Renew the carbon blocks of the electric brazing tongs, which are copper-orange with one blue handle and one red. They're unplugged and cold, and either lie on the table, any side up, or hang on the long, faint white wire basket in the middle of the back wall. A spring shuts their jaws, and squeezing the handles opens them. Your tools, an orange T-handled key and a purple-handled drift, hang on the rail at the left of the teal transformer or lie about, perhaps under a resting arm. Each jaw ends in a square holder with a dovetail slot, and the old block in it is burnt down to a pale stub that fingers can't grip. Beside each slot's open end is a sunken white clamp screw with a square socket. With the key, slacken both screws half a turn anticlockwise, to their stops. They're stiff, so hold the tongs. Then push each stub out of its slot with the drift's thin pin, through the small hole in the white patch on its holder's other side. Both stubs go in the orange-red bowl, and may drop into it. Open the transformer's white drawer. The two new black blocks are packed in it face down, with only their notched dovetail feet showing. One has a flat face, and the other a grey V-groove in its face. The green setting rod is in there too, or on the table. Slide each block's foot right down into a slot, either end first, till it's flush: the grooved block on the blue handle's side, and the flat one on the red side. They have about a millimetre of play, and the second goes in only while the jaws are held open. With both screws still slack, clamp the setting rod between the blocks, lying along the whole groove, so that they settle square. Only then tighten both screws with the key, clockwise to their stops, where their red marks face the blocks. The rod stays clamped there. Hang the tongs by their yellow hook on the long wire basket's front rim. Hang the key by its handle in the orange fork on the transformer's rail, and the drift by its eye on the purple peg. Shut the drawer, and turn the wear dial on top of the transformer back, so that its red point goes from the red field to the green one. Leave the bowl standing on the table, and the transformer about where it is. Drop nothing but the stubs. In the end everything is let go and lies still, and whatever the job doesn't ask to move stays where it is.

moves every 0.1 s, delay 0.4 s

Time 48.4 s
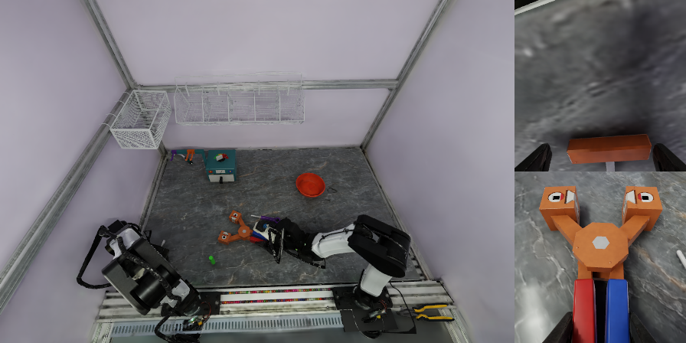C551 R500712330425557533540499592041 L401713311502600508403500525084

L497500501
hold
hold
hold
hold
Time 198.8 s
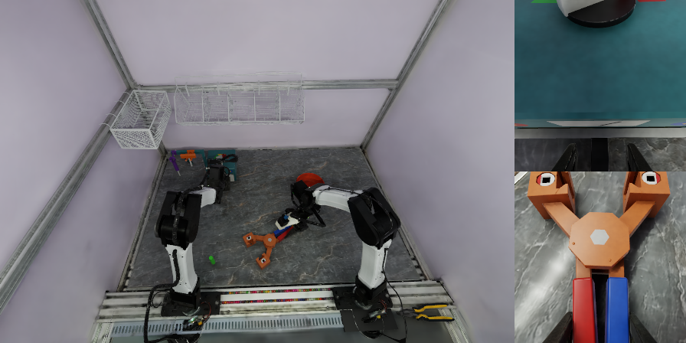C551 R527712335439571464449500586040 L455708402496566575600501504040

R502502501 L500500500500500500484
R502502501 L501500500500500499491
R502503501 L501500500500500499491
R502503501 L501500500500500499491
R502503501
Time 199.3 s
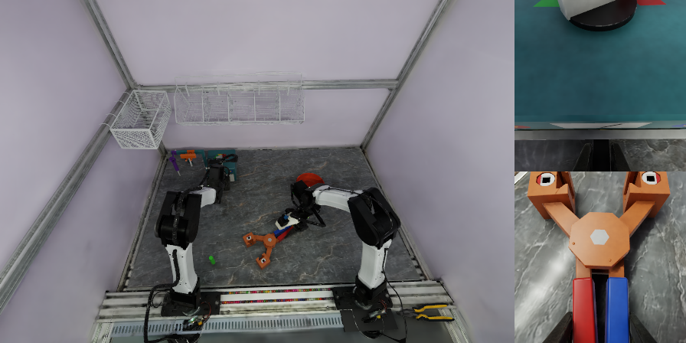C551 R527712335439571464449500586040 L455707402496566575600501505016

R502502501
R502503501 L501500494
R502502501 L501500488
R502502501 L501500477
R502503501 L501500465
R502502501 L501501457
R502502501 L501501456
R502503501 L501501457
R502502501 L501501460
R502502501 L500500468
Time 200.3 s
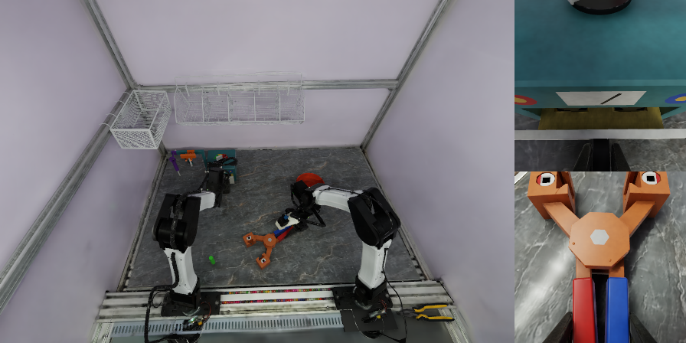C551 R527712335439571464449500586040 L455707397497564576600500504016

R502502501 L500500472
R502503501 L500500475
R502502501 L500500476
R502503501 L500500479
R502503501 L499500483
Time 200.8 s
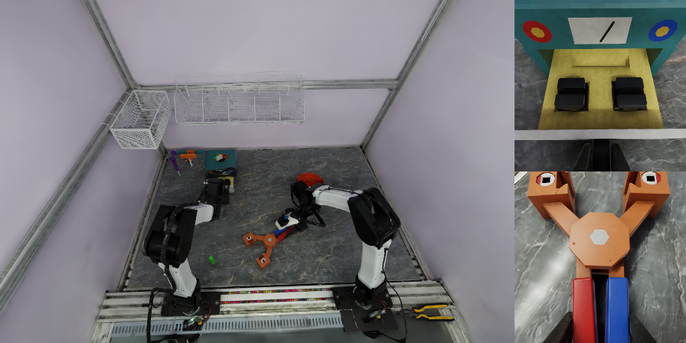C551 R527712335439571464449500586040 L456707385497565576600500504016

R502502501 L499500484
R502502501 L498500483
R502502501 L499500482
R502502501 L498500481
R502503501 L499500485
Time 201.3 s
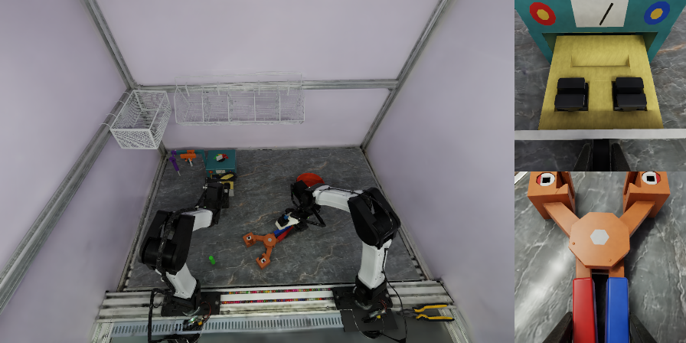C551 R527712335439571464449500586040 L456707380497565576600500504016

R502502501 L498500488
R502503501 L498499490
R502503501 L498499490
R502503501 L499499491
R502502501 L498500490
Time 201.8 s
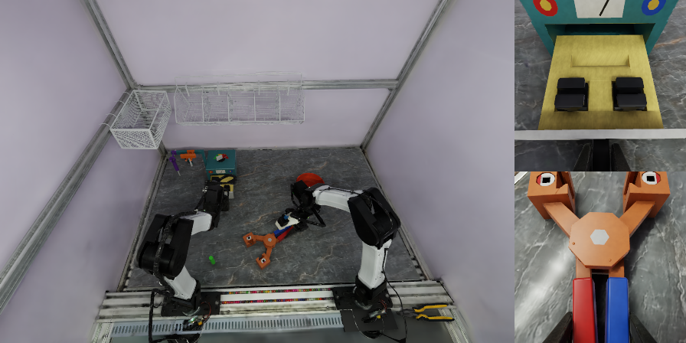C551 R527712335439571464449500586040 L456707377497565576600500504016

R502502501 L499500492
R502502501 L499500495
R502502501 L499500498
R502502501
R502502501
R502502501
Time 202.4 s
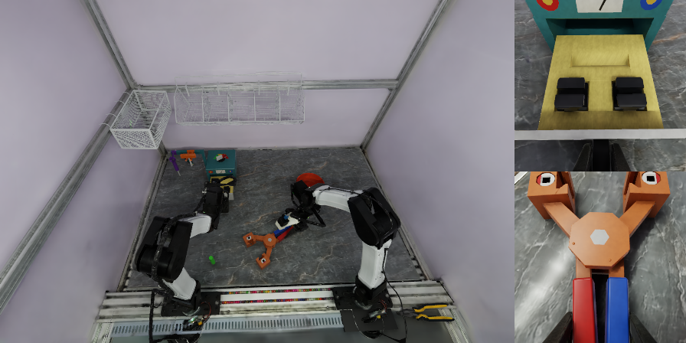C551 R527712335439571464449500586040 L456707375497565576600500504016

R502502501
R502502501
R502503501
R502502501
R502502501
R502503501
R502503501 L499499498499499500528
R502502501 L499498498499499500528
R502502501 L499491498500500501520
R502502501 L500487499
R502503501 L502483505497501503500
R502502501 L504478512495501503500
R502503501 L508479526491501502500
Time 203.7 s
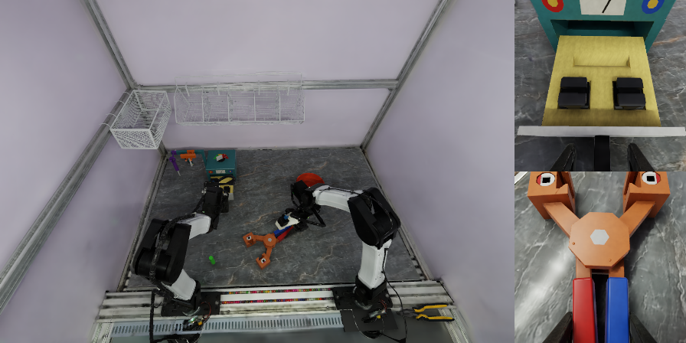C551 R527712335439571464449500586040 L456706374497565576600498506042

R502502501 L511486532487502502500
R502502501 L513502533482502503500
R502502501 L512519528479503503500
R502502501 L508527513481503503500
R502502501 L507528508483503503500
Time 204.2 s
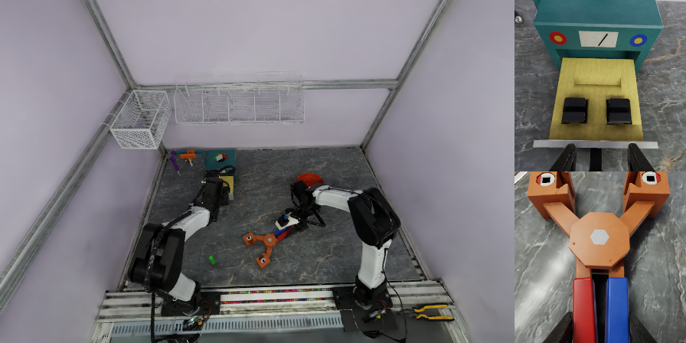C551 R527712335439571464449500586040 L457695379497566575600497506042

R502503501 L506526508486503502500
R502503501 L506521510490503502500
R502502501 L505523507493503502500
R502502501 L503525502494503502500
R502502501 L503523503496503501500
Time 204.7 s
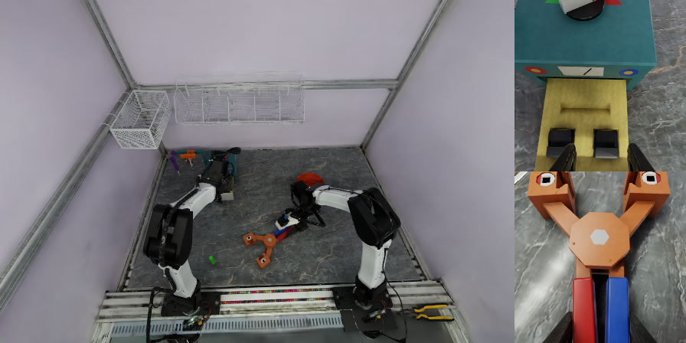C551 R527712335439571464449500586040 L461694389497578563600498507042

R502502501 L503523504497503501500
R502502501 L503523504497503501500
R502503501 L502525504498503501500
R502503501 L502527504498502502500
R502502501 L502527503498502502500
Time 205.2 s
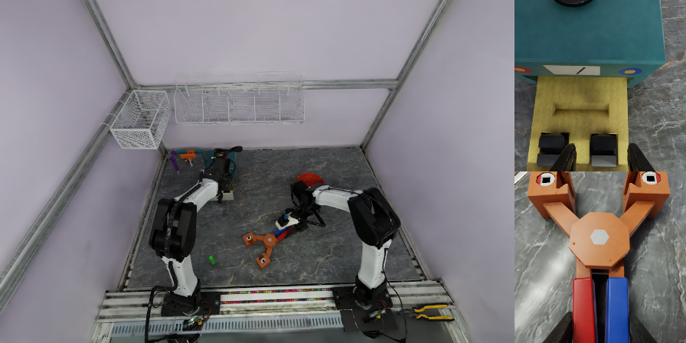C551 R527712335439571464449500586040 L461698390497581558600499507042

R502502501 L502524504498502502500
R502503501 L502521504498503502500
R502503501 L501519504499503502500
R502503501 L501518504499503502500
R502502501 L501518504498503502500
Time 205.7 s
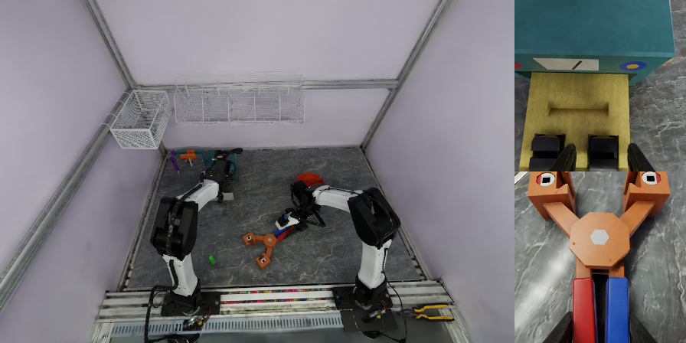C551 R527712335439571464449500586040 L462701390497582558600498507042

R502502501 L501517504498503502500
R502502501 L501517504498503502500
R502502501 L501514503499502502500
R502502501 L501506503
R502503501 L501500502
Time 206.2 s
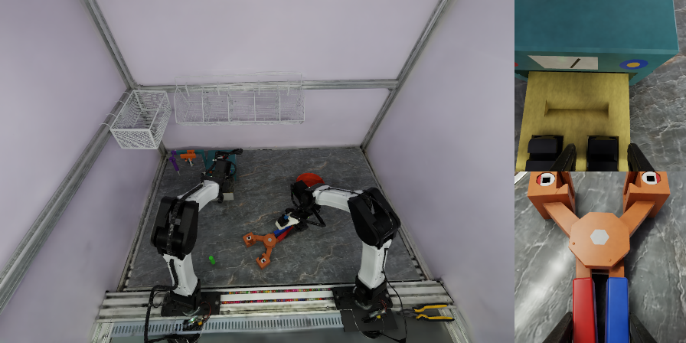C551 R527712335439571464449500586040 L462702390497582558600498507042

R502502501
R502502501
R502502501
R502502501
R502502501
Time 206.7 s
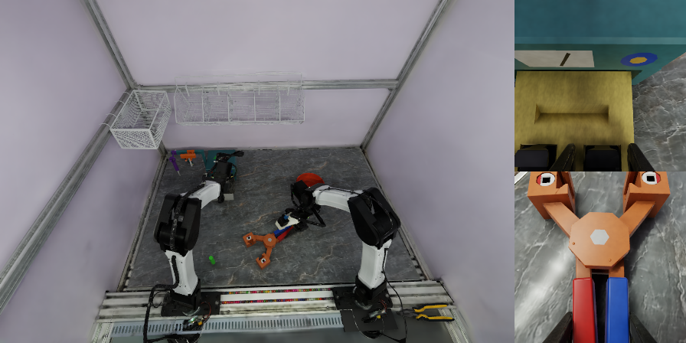C551 R527712335439571464449500586040 L462705391497582557600500505042

R502502501
R502502501
R502503501
R502502501
R502502501
R502503501 L499500500499500500474
R502503501 L499500500499500500474
R502503501 L499500500499500500486
R502502501 L499500500499500500492
R502502501 L499500500500500500492
R502503501 L500500500500500500492
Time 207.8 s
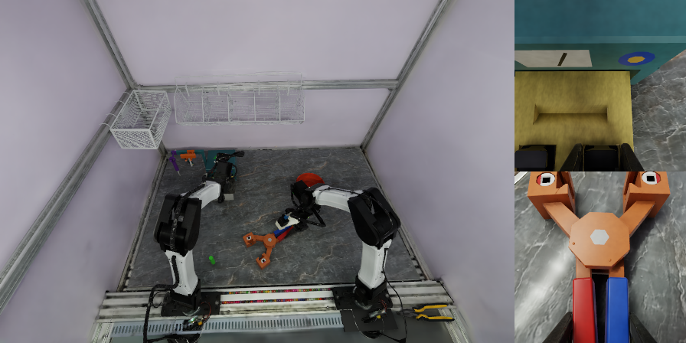C551 R527712335439571464449500586040 L462706391497582557600500505028

R502503501 L500499500
R502502501 L500498500
R502502501 L500492500
R502502501 L500485500
R502502501 L500475500
R502503501 L500465500
R502503501 L501454495498502500490
R502502501 L501446489496503501490
R502502501 L501447477491506502490
R502502501 L502456465485509503490
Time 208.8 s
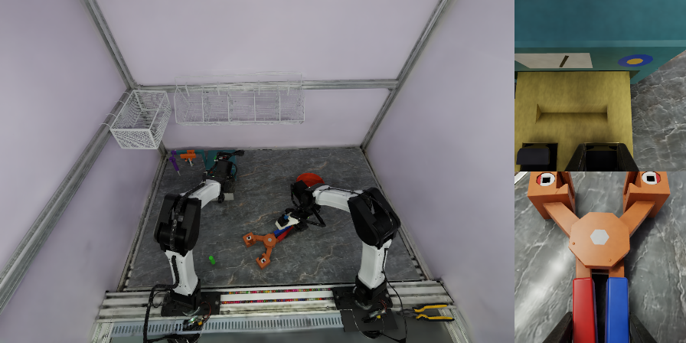C551 R527712335439571464449500586040 L462704391497583556600501505025

R502502501 L501471455480511505490
R502502501 L501483449476513506490
R502502501 L501491445474514506490
R502502501 L501494445474514506490
R502503501 L501499445474514506490
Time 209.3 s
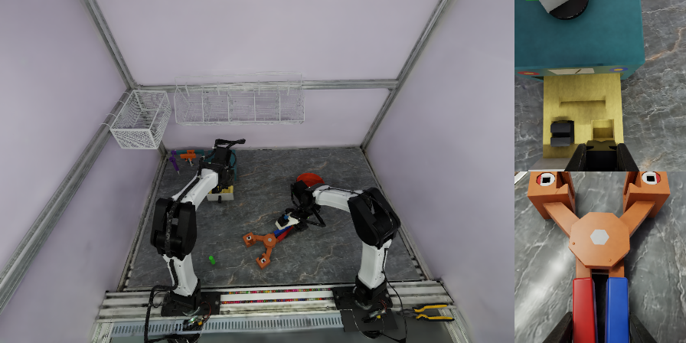C551 R527712335439571464449500586040 L462689387497588548600503500025

R502502501 L501505446473514506490
R502502501 L501510446472514507490
R502502501 L500513447472513507490
R502502501 L500515446472513507490
R502502501 L500516447473513506490
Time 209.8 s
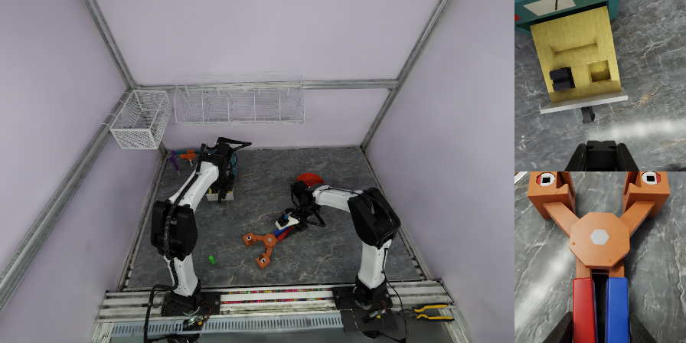C551 R527712335439571464449500586040 L463685372496597522598508483025

R502503501 L499520447473512506490
R502503501 L498525445472512507490
R502502501 L496520455477509506490
R502502501 L496522459478508505490
R502503501 L496522463480507505490
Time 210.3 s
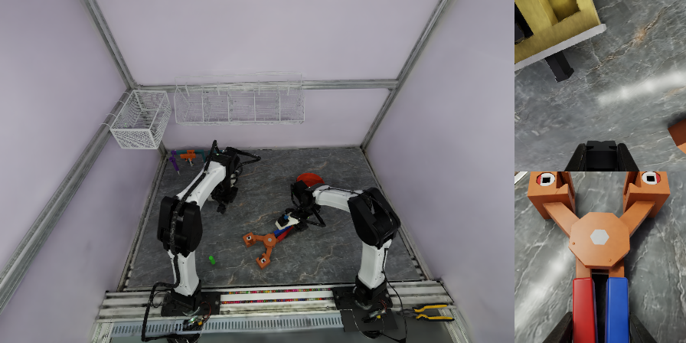C551 R527712335439571464449500586040 L464690357490599495593508465025

R502502501 L496524462480506505490
R502502501 L497523466483505504490
R502502501 L497519473487503503490
R502503501 L497515480490502502490
R502502501 L498514485492501502490
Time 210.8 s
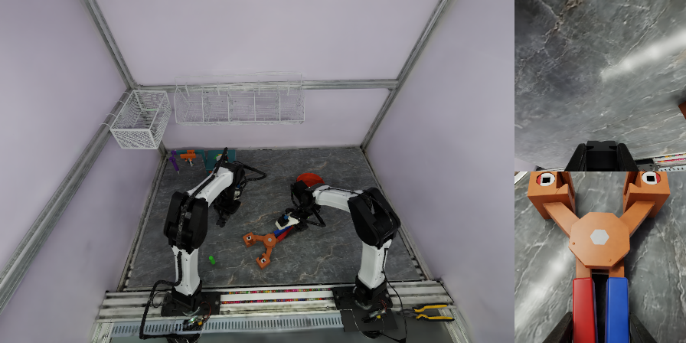C551 R527712335439571464449500586040 L465699345482595475588504453025

R502502501 L498512486493501501490
R502503501 L498511487494500501490
R502502501 L498508487494500501490
R502502501 L498508487494500501490
R502502501 L498509486494500502490
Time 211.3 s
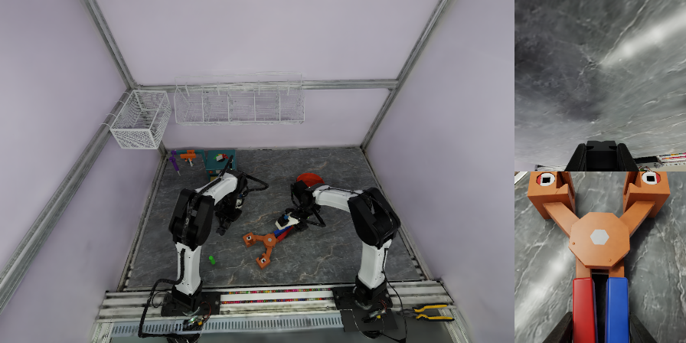C551 R527712335439571464449500586040 L464707341479592468586502449025

R502502501 L497509485493500502490
R502502501 L497507485493500502490
R502502501 L497504486493499502490
R502503501 L497501486494499502490
R502503501 L497500486493499502490
